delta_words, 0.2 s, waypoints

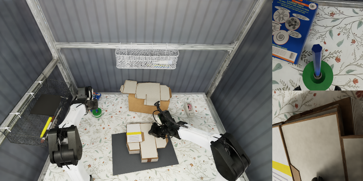R 89 817 410, -57 78 27, 78 61 -14, 0. L -297 744 579, -3 78 62, 100 -1 7, 37. Camera 902, 0 72 69, 100 0 0

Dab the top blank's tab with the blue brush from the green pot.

R right 2 down 7 near 3 tipnear 1 cw 1 tipright 1 L left 1 down 20 away 16 tipnear 1 tipright 1 close 6
